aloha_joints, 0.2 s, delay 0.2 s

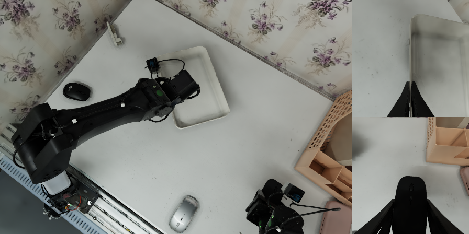R joints 19 72 38 -18 10 13, 311 -221 103, 64 4 -77, 5 -100 -1, 57. L joints -22 111 80 -41 -25 -71, 421 209 80, 42 28 -86, 76 -62 17, 2. Camera 201 23 809, 22 15 -96, 55 -83 0
[-0.383, 1.944, 1.402, -0.708, -0.428, -1.238, 0.03, 0.330, 1.248, 0.662, -0.321, 0.183, 0.231, 0.64]

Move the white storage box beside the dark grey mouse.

[-0.566, 1.864, 1.306, -0.490, -0.231, -0.838, 0.00, 0.330, 1.248, 0.662, -0.324, 0.183, 0.231, 0.52]
